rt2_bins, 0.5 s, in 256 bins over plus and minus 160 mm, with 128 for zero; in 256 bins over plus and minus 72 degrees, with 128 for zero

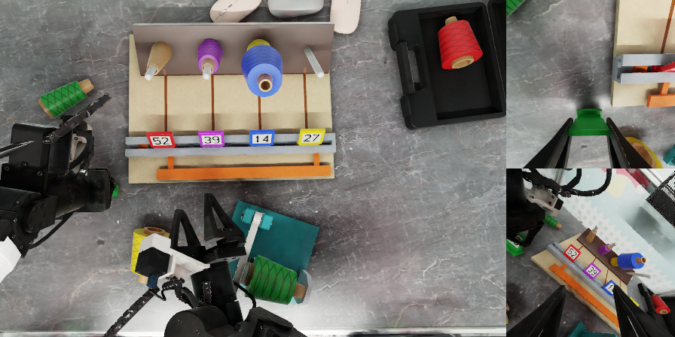R 270 64 142, 93 26 -25, 36 -73 58, 64. L 315 248 53, 19 -6 -98, 0 -100 6, 43. Camera 278 -4 719, 10 -3 -99, 0 -100 3

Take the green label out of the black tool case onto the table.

0 128 128 128 128 128 128 77 128 128 128 128 128 128 255
